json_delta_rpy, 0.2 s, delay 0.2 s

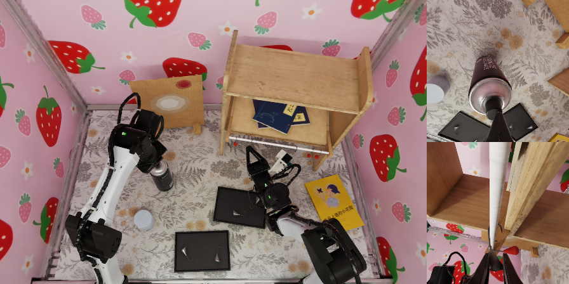R 421 -124 233, 93 35 13, 18 -12 -98, 17. L 395 191 217, 20 -6 -98, 71 -68 19, 0. Camera 0 0 1085, 47 0 -88, -1 -100 0

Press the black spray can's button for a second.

{"right": {"position": {"x": 0.0, "y": -0.2, "z": 0.3}, "grip": 0.00}}
